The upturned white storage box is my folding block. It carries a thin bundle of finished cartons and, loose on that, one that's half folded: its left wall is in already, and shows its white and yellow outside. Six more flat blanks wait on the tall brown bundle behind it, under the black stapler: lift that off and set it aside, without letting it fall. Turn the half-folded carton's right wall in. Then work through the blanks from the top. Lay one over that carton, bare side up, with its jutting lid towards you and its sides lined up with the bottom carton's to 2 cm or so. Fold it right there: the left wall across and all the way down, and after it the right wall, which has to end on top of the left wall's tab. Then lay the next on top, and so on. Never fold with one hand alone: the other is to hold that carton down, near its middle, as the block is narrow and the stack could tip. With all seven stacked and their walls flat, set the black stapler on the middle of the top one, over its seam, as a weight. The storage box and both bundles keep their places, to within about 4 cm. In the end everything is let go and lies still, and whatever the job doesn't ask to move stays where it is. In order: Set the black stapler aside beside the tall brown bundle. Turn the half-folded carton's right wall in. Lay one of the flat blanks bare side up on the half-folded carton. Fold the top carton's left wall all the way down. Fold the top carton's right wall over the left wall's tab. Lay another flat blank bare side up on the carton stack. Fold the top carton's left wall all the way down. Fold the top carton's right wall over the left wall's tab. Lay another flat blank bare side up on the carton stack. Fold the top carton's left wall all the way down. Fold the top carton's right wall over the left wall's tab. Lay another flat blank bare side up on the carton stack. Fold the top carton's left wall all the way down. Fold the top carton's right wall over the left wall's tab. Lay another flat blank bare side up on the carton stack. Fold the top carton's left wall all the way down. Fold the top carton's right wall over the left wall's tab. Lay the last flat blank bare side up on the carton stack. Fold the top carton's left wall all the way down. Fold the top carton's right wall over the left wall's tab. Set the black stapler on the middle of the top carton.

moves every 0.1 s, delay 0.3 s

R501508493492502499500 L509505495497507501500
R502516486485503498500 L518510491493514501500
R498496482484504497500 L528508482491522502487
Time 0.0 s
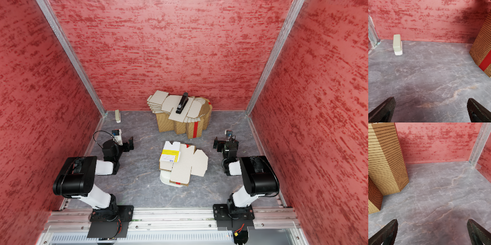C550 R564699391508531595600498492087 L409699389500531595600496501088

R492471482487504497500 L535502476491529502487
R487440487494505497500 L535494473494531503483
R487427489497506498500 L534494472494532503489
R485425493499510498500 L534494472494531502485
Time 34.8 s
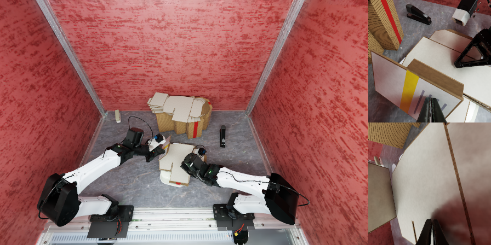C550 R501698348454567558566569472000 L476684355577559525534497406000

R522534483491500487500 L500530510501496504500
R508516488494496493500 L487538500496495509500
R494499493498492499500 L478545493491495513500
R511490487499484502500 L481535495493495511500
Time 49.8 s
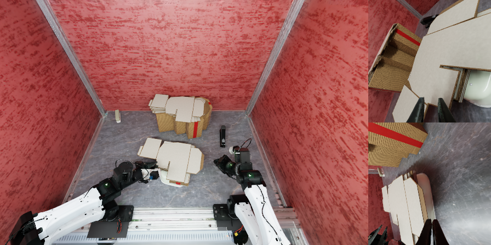C550 R543687345454567558566570471000 L464688341568537563522572434015

L483496504477514485494
L479497504475514484494
L473497508472512481500
L468496510469510479500
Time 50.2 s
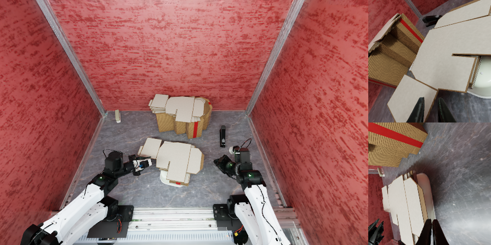C550 R543687345454567558566570471000 L455688347573539556529556422013

R500498505501505500500 L463495519473508479500
R501496511502510501500 L462492525477506480500
R492494515503512501500 L465511531486503485492
R484491519505514502500 L469532535492500489492
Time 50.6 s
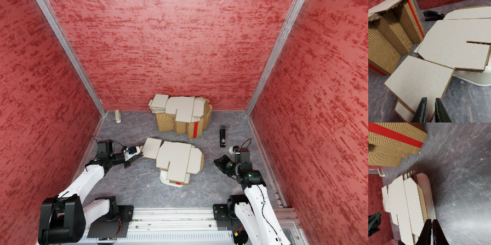C550 R543687345454567558566570471000 L442690357579543543535527410008

R471489519506513503500 L492542522495498491500
R466488521506513504500 L509539515497496493500
R457488521506513505500 L525518503498496493500
R449486522506512506500 L534506496495497493500
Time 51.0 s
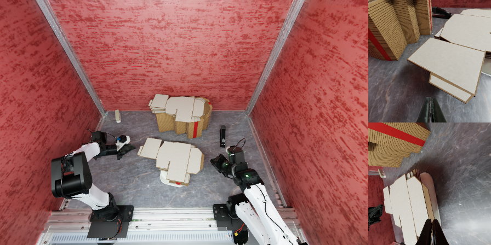C550 R537687346455567559565570470000 L429697369583541538538509408000

R435482520507508507500 L531499494495498495500
R424475520509506509500 L527494495497499496500
R436484518509504509500 L520497493497500497500
R452496514508502508500 L517502489495502498500
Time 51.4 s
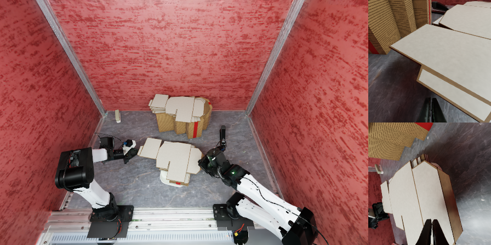C550 R520691346456570557566568468000 L437706368584539537539504408000

R481509509504503504500 L510503491495501498500
R497519504501503499500 L504501494496501498500
R515532491496502492500 L501501496496500498500
R525539482492502487500 L501501497496500498500
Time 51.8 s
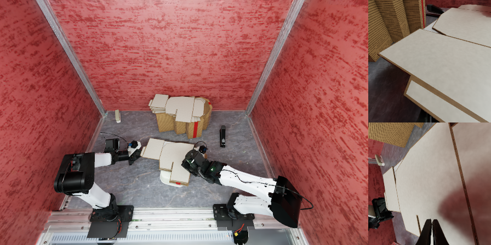C550 R501693348453569556567569472000 L444706366585538536538503407000

R525537482492502486500 L501501496496500498500
R524535483492502486500 L501500497497500498500
R524535484491501486500 L501501497497500498500
R524535484491501486500 L501501496
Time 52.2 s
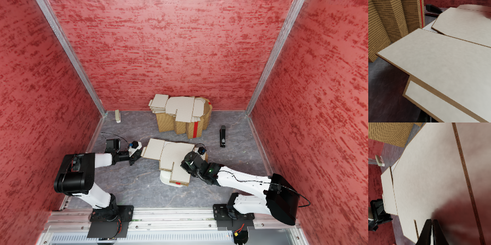C550 R500696348453567557566570472000 L444706365585539535538502407000

R524535484490501486500 L501500497
R524535484490501486500 L501500497
R524535484490501486500 L501499498
R524535484490501486500 L501499498
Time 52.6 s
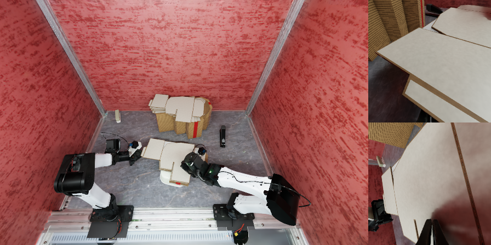C550 R500696348453567558566570473000 L444706365585539535538501408000

R524535484490501486500 L501499498
R524535484490501486500
R524535484490501486500
R524535484490501486500
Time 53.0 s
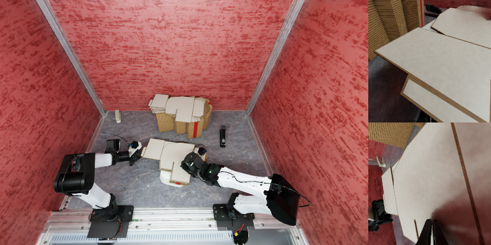C550 R500696348453567558566570473000 L444706365586538535538499407000

R524535484490501486500
R524535484490501486500
R524535484490501486500 L501498493495500500500
R524535484490501486500 L502496485489500500500
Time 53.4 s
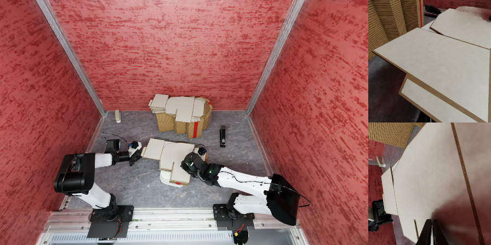C550 R500696348453567558566570473000 L445706364586538534538499407000

R524535484490501486500 L501480484487499502500
R524535484490501486500 L500467487487498504500
R524535484491501486500 L504453499492496508500
R524535484490501486500 L509450506494494511500
R524535484490501486500 L520456509495493513500
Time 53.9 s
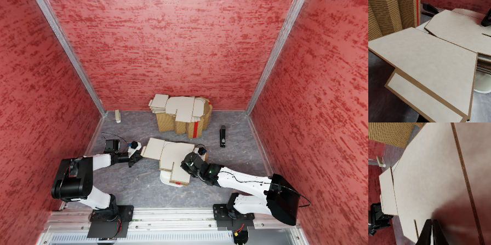C550 R500696348453567558566570473000 L445702360586540531538491408000

R524535484490501486500 L528462512497491513500
R524535484490501485500 L538474511498490512500
R524535484490501485500 L543481512500490511500
R524535484490501486500 L547493512502491510500
